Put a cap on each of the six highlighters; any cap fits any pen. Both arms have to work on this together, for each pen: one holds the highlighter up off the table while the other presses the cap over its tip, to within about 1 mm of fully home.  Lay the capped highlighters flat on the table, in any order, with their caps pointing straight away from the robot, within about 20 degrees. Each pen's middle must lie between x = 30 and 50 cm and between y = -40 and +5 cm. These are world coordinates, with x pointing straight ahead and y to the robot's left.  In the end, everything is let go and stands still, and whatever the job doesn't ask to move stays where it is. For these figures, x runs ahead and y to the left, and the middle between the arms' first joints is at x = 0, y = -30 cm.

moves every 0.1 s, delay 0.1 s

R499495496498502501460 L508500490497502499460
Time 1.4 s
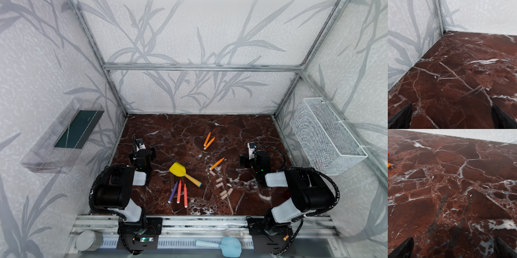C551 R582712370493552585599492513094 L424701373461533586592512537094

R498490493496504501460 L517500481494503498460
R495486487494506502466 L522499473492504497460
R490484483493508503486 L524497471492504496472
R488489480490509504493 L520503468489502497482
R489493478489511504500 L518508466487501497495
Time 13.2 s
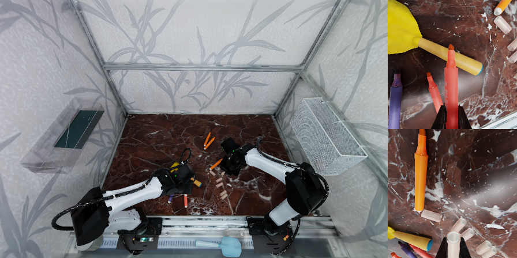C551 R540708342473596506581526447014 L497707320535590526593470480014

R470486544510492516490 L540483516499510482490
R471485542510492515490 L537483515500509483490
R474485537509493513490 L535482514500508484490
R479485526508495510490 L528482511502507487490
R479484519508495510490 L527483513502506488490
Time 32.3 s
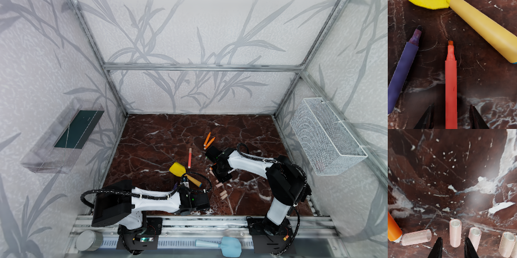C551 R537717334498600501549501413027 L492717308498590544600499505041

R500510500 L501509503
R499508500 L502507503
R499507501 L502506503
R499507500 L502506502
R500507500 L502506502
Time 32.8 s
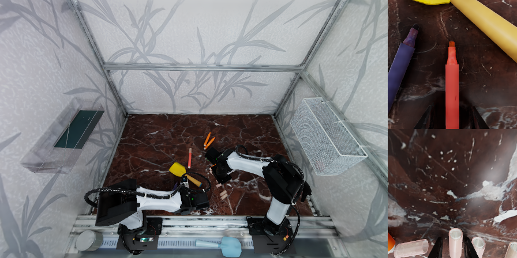C551 R537720334498600500549501413027 L492720309498590544600500505041

R500507500 L501507501
R501507499499500500491 L500507501500500500476
R501507499499500500491 L499507501500500500476
R500507500499500500495 L500507500499500500486
R500506500 L500508498
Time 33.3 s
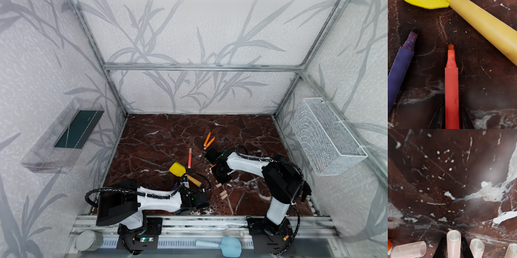C551 R537720333499600500549500413018 L492720310498589545600500505018

R500507500500500500482 L500508498498499500482
R500507500500500500482 L500508498498499500482
R500499500500500500487 L500501496497499499487
R500491500500500500487 L500494495497499499487
R500482500500500500487 L500485494497499499487
R499472501 L501475493
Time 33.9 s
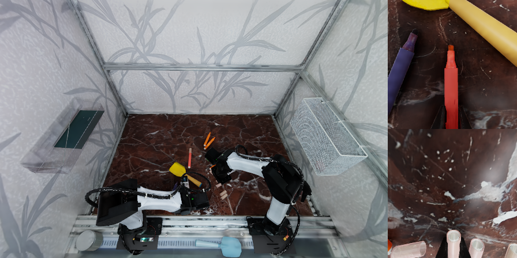C551 R537720333499600499549500413014 L491720310498589545600500505014

R498460502 L503463492
R497450503 L503457492498499498490
R496451510504495506490 L503459496496503494490
R495456516506489509490 L503464501494507490490
R492468527507484512490 L506472511493511486490
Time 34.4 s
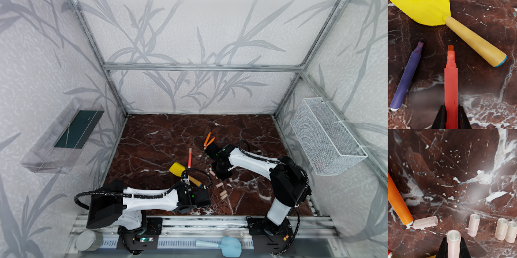C551 R535708335496600502552504415014 L493707310503590544600495503014

R487475537508481514490 L513478518493514484490
R487481531507485512490 L514487512494513488490
R482484535508483514490 L521490513494516486490
R479488539509481515490 L525489518494518482490
R481490534508484513490 L522489515496515483490
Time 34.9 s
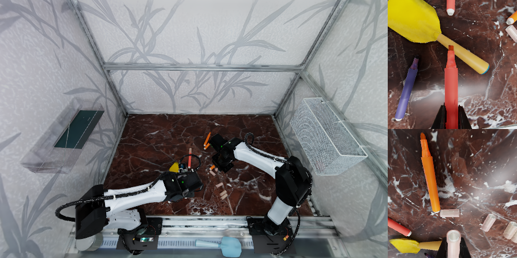C551 R533703345483598505564515425014 L494703318518592535598482495014

R480488540510483514490 L526486518496517481490
R477486543511481516490 L531483519496520478490
R479486537510484514490 L528483517497516481490
R480485538511484514490 L530482519498516480490
R479485535510484514490 L533478518499517479490
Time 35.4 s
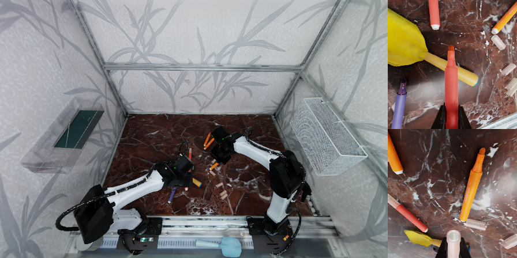C551 R530703355472596508572526436014 L496703325534591526594469487014

R478484537510484515490 L533475522500516478490
R483485531509488512490 L529476518501512482490
R483484520509489511490 L529476514502512483490
R482483512508490510490 L527477514502511484490
R481483511508491510490 L524478517502509485490
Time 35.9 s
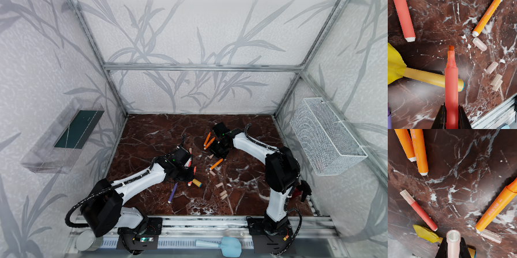C551 R526703362462592508576536447014 L501702330547587516587456478014

R483483511508492509490 L522479516503508486490
R484484511507493509490 L522478514503507487490
R484484510507493509490 L521478513503507487490
R484485509507493508490 L521478515503506487490
R484485509507493508490 L520479515503506488490
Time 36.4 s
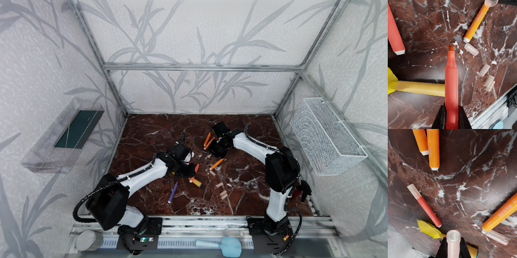C551 R523702363458590509577541452014 L503701334554584512583450475014

R485486508507494507490 L518480512503506489490
R486486508506495507490 L517480509504505490490
R488487508505496506490 L515480507504504490490
R490488508505496506490 L515481507504503491490
R490488508505496506490 L515481507504503491490
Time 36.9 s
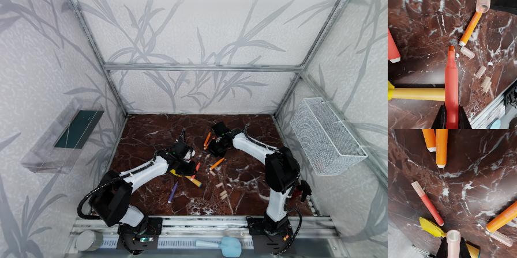C551 R522701363456589509578543454014 L504701335556582510581448474014

R490488508505496506490 L514481507504503491490
R492489507505497505490 L512483506503503492490
R494490506504498504490 L508488504502502495490
R496492505503499502490 L504493502501501497490
R498493504 L502497500
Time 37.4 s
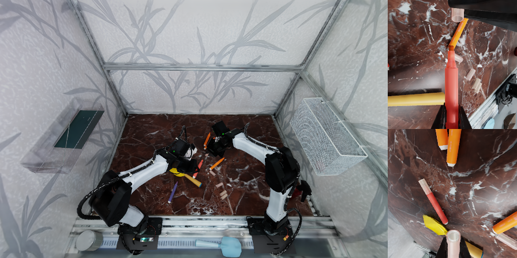C551 R520700364452587510577548458014 L508697337562578511576443470014

R500495502
R501498501
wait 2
R499500496
R497500493
R496500490
R496501488
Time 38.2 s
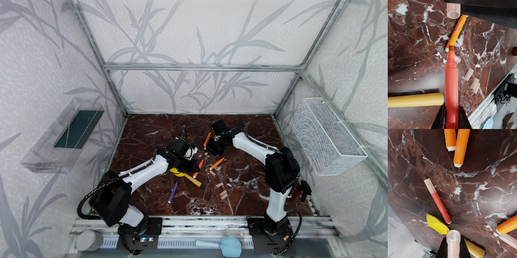C551 R518698365451586511577549460014 L508696337563577510576442470014

R497501488
R499501488
R500500488
R501500490
R503501493
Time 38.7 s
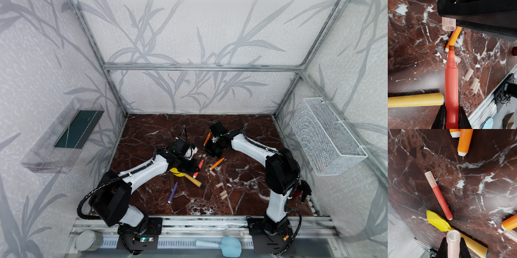C551 R516698362450586510577550461014 L508696337563577510576442470014

R504502495
R505503496500503499490
R505503495
R505503495
R503500497
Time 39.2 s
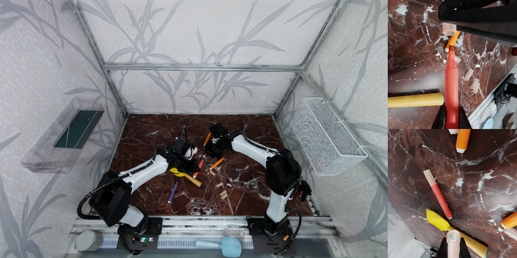C551 R516698361450586511577550460014 L508696337563577510576442470014

hold
hold
R501502499
R501502499
hold
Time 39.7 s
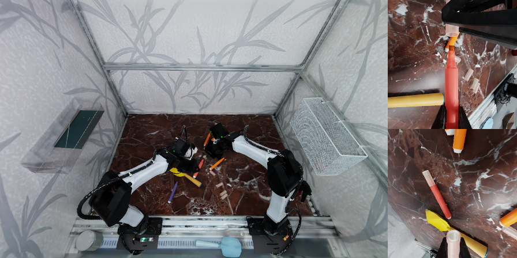C551 R517698360451586512576550459014 L508696337563577510576442470014

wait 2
R499500499
R499500498
R499499498
R499499497
R499500497
R499500496
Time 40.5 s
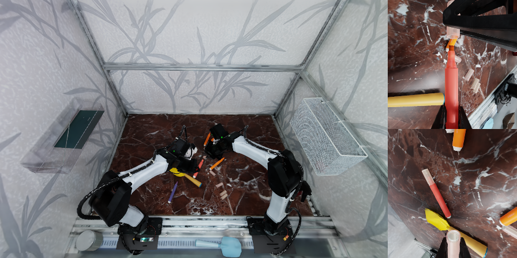C551 R516698359450586512576550459014 L508696337563577510576442470014

R498500495
R497500493
R495499489
R494499485
R493498482
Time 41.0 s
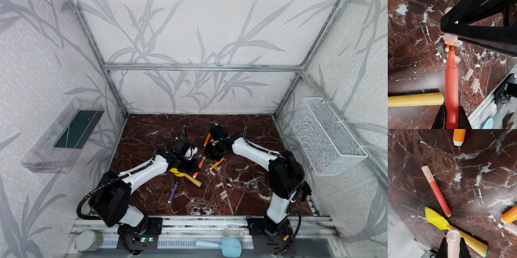C551 R515698357450586513576550459014 L508696337563577511576442470014

R493498482
R491499476495497501490 L502495511505498499490
R488499469491493503490 L503489521510496498490
R486499465489491504490 L504487526512495497490
R484499458486489505490 L506483531514495496490
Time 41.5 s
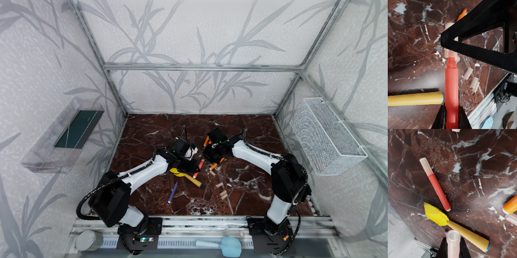C551 R514697354451586514576550458014 L508696337563577510576442469014

R482499453485488505490 L507480536516494495490
R481500451484487506490 L508478539517493494490
R485501453483488505490 L509476540518494494490
R484501451483487505490 L509475543519494493490
R483501448482487506490 L510473545520493493490
R482501445481486506490 L510471548522493493490
R481500442480485506490 L511470550523492492490
R481500440479485507490 L511468552524492492490
R481500440479485507490 L511469552524492492490
R481500440479485507490 L511468552524492492490
R481500440479485507490 L511469552524492492490
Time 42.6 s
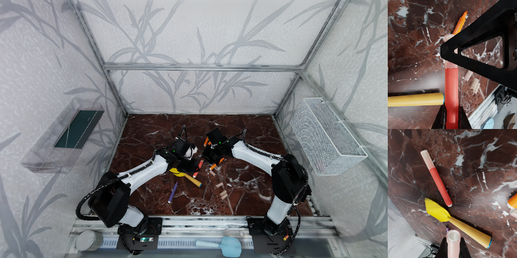C551 R512697352449585512576551459014 L508695337562577512576443469014

R481500440478485506490 L511468552524492492490
R481500440478485506490 L511468552524492492490
R481500440479485507490 L511469552524492492490
R480499441479485507490 L511468552524492492490
R480500441479485507490 L511468552524492492490
R485500455484488505490 L509476540518494494490
R490501468489492503490 L507484528512496495490
R495502482494496500490 L505493516506498497490
R500503495499499498490 L502501504500500499490
R502503499500500497490 L502504500498500500490
R501503498500500498525 L501504501
R501503498499500498525 L501503502
R501503497499500498520 L501503502
R501502498 L501503502
R502502499 L501505501
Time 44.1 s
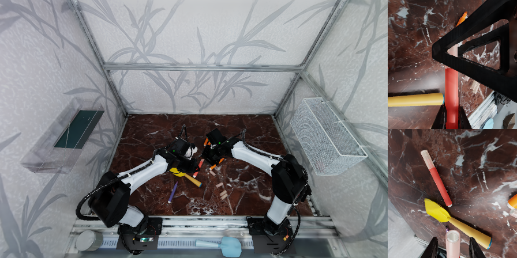C551 R512697352450586512576551459038 L508695337563577512576443469014

R502502498 L501505501
R509493501 L491509506501497505490
R516483505 L481512511503494509490
R521483500498504497500 L473515521505491514490
R523484495497508494500 L468519529506489517490
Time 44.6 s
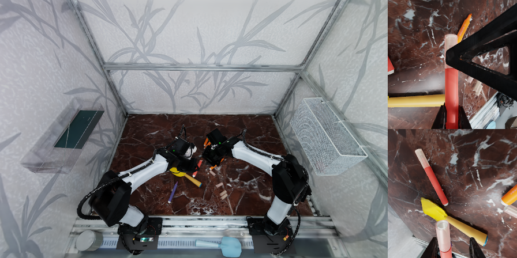C551 R514696351452587511577548458038 L506697339559579514579446471014

R520490491496509493500 L471518527505490516490
R520500485494512491500 L472518529506491517490
R521508480493514490500 L472518530507491518490
R519510479493513490500 L475516528506493516490
R521513476492514489500 L473517529506492517490
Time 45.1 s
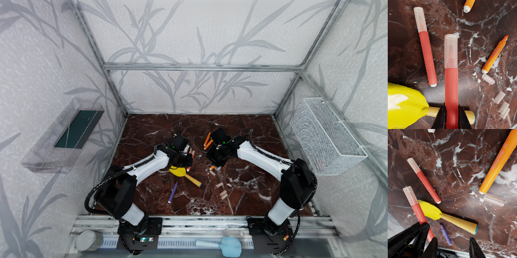C551 R522693346461591512574539446038 L496703352539588528592465481014

R523514476492515488500 L471516532507491518490
R521514478493514489500 L474514528507492517490
R523515475492515488500 L473516530507491518490
R525515474492517487500 L472518532508491518490
R522514478493515489500 L477514528507493515490
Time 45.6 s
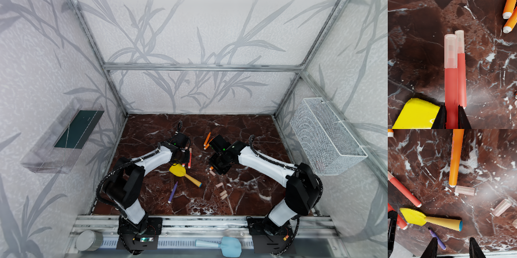C551 R527697338472595510569528433038 L488709361521591535598482489014

R524516476492516488500 L479516523507493514490
R526518474491518486500 L483516519507493513490
R526525472490520484500 L487518515506495510490
R526530473490520483500 L491518511505497507490
R521530482491518485500 L494514507504498505490
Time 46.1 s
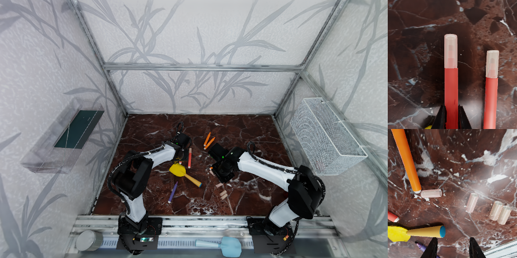C551 R533702329486599505558513420038 L483716368505591540600496496014

R516531490493514487500 L495514503503499504490
R512525495494510490500 L494515499501499504490
R510519495496506492500 L494514496500499504490
R508512496497503494500 L494513495499499504490
R508510497497502494500 L494512495499499503490
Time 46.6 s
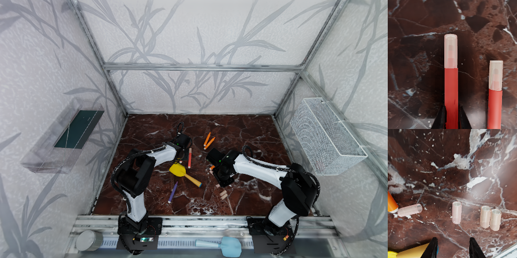C551 R536708327494600502547504412038 L483718371504590544600497497014

R509510496497501494500 L493511495499499503528
R509510496497501494500 L493511494499499503528
R507509497498501495500 L494511493499499503522
R506506497498500497500 L494511493499499504500
R504503498 L494505494499499503500
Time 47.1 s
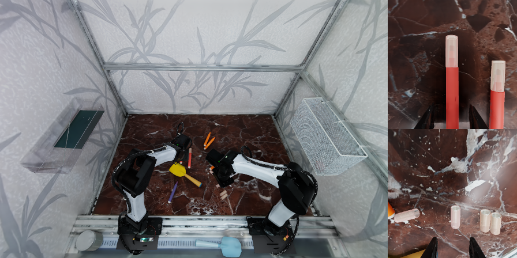C551 R536710326497600501546502411038 L482719370503590544600498497040

R502501498 L496497497
R502500499 L498486497
L498478495
L498469494
L499459495
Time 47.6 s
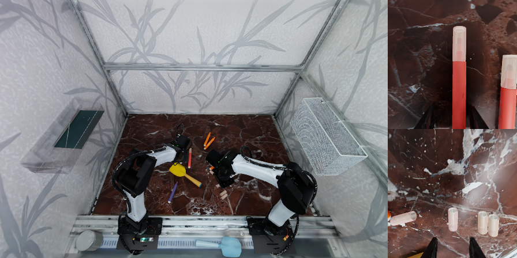C551 R537711326498600500546501411038 L480719368500591541600501498040

L510455503503503499500
L519458507504507499500
L530468512504510500485
L535477515504511500485
L537485518503512501491
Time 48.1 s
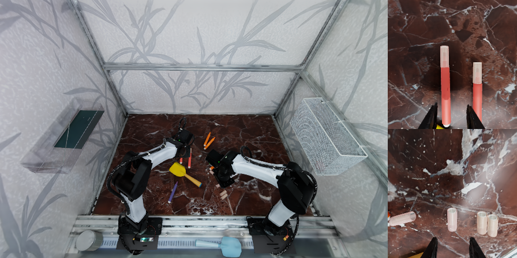C551 R537711326498600500546501411038 L489706373506588547600498492026

L537492518502512502500
L537493518502512502500
L538490519503512501500
L539489520503513500500
L539490520503513500500
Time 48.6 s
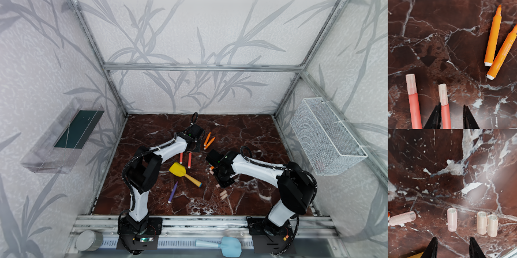C551 R537711326498600500547501412038 L502705381511586549598499481026

L537492518503513500500
L528494511501511500500
L523498508501510500500
L520500508501509500500
L520501509501509500500
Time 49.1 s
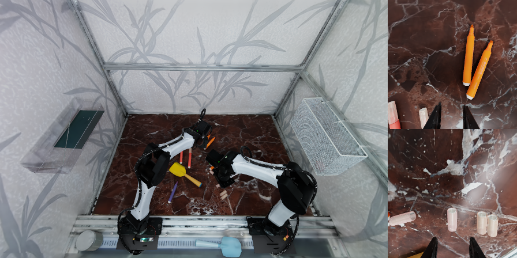C551 R537711326498600500547501412038 L512704388515584551596501471026

L520500508501508499500
L518497507501508498500
L515494505501506498500
L513495505501506498500
L512497505501505498500
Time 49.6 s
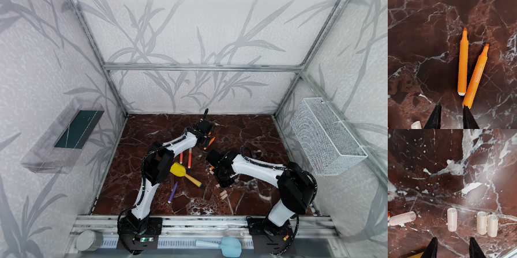C551 R537711326498600500547501412038 L516707391516585551594502467026

L512500505501506498500
L511501506502505497500
L511498506502505497500
L511495506502504497500
L510495504502504497500
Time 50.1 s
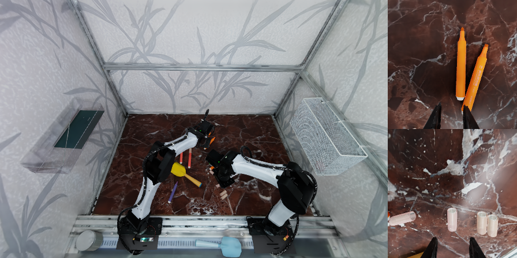C551 R537711326498600500547501412038 L517709392517585550593502464026

L509494503502504497500
L509492504502504497500
L508493503501504497500
L508493502501504497500
L507493502501503498500
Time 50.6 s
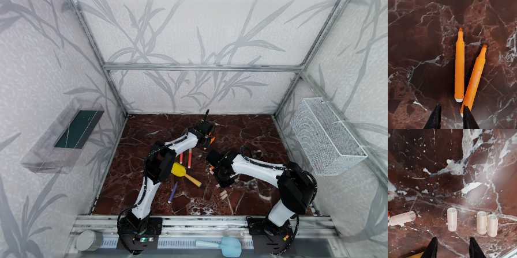C551 R537711326498600500547501412038 L518710392518584550593502463026

L506493502
L504494502
L501498501
hold
hold
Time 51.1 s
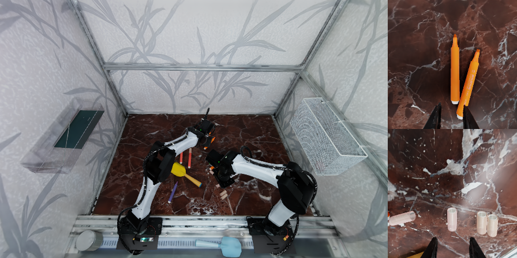C551 R537711326498600500547501412038 L519708393521583551592500461026

hold
R500504501 L503507505
R500507501 L505512510
R500507501 L505513510
R499508502 L504513508
R498507503 L504509507
R498507503 L505506508
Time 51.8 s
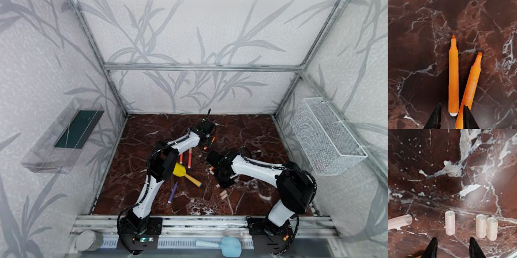C551 R538712325498600499547500412038 L521712395521584550592501461026

R498506503 L504504506501501499500
R499505503 L503505505
R498505503 L503505505
R499506502 L502506506
R499506503 L502506506
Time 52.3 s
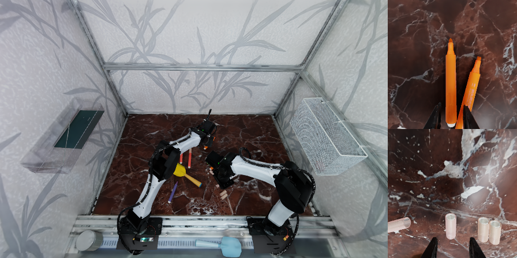C551 R537714326498600499547500412038 L523714397522584550592500460026

R499507502 L501506506
R499505503 L501503505
R499504503 L500501505
R499502503 L499500504
R499502502 L499500503
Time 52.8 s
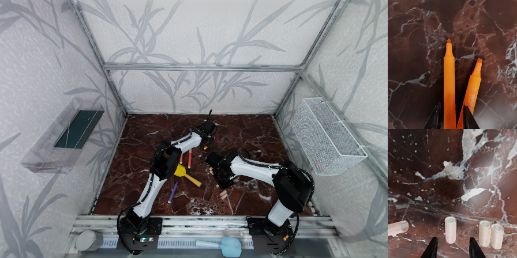C551 R537715326498600499547500412038 L524716398522584550591500459026

R499502502 L499500503
R499502502 L498500503
R500502502 L498500502
L498500502
hold
hold
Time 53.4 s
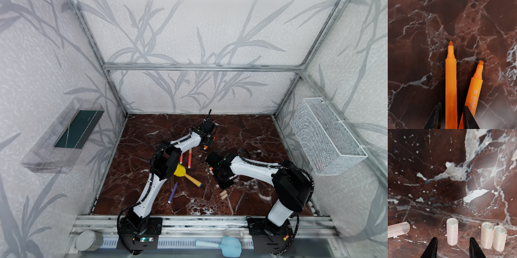C551 R537716326498600500547501412038 L523716398522583551592500460026

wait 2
R499504500 L500505502
R499508500 L500509504
R499510500 L501511505
R499510500 L501510505
R498508501 L502507505
R497507501 L503504505
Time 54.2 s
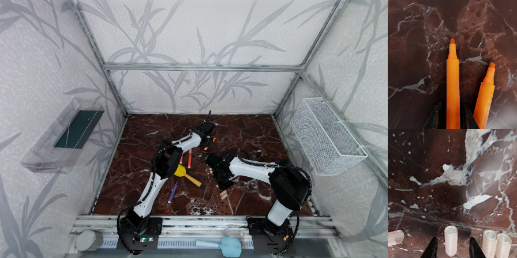C551 R538719326498600499547500412038 L523720400522584550592500460026

R498506501 L502505504
R498505501 L501507503
R498505501 L500509502
R499507500 L499510501
R499507500500500499479 L498511499498500501491
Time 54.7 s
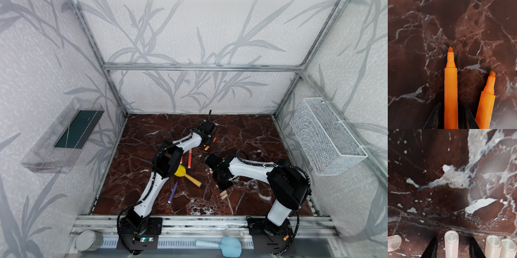C551 R537720326498600499547500412038 L525720402523582552592500460026

R499507500500500499479 L497511498498500502491
R500507499500500499489 L497511497497500502495
R500507499 L498511496497500502500
R500507499500500499482 L498512495497500502482
R501507499500501499482 L497512494497500502482
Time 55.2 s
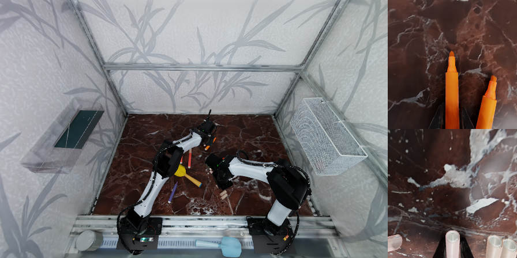C551 R537720326498600499547500412014 L525720403523582553592500460014

R501499499500501499487 L497504493497500502487
R501491499500501499487 L497497491497500502487
R501481499500501499487 L496487489497500502487
R500472500 L495478488497500502490
R498460501 L493466486497500502490
R497451503 L493454484
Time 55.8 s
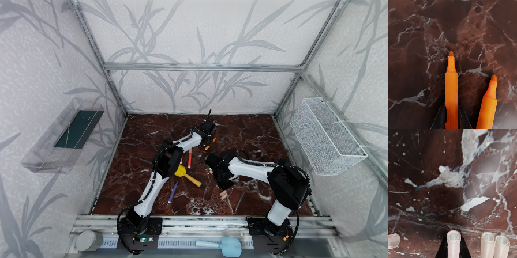C551 R538718326500600498547498412014 L524720403522583552592500460014

R498459502 L493443481496502497490
R501473500 L495432482496503492490
R502485498 L494432474496504487490
R501489499 L491438467496504485490
R499489501 L491454470496503488490
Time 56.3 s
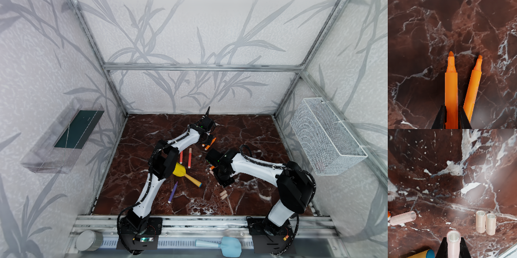C551 R538710326499600498547499412014 L522710395526587543590494457014

R496481512505497505490 L493468466495504488490
R494474523508495508490 L494478463494504487490
R494476522508495508490 L493481468496503489490
R494484530508493509490 L496473474498502488490
R493492536508490510490 L499468477501502486490
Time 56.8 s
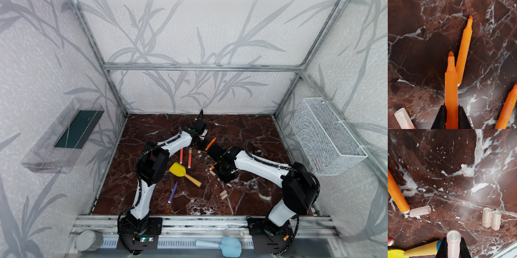C551 R537705330495600503549505413014 L516708381535589530587482455014

R491495547510489512490 L497470470499503485490
R488496538509490510490 L498471479500502487490
R485499539509489510490 L499472479500502486490
R484500542510488511490 L498475474499503486490
R483499550511488513490 L494478464497504485490
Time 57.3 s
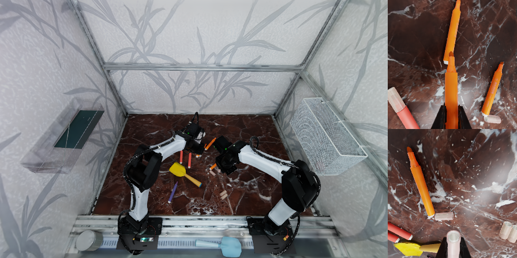C551 R538703342485598509555516418014 L513706371544586524583470454014

R486497541510491511490 L498475475499503487490
R483496542511489512490 L500475477499503487490
R482495545512488513490 L501477475499503486490
R481496553513487514490 L498481466497503486490
R485496543511490511490 L500480475498502488490
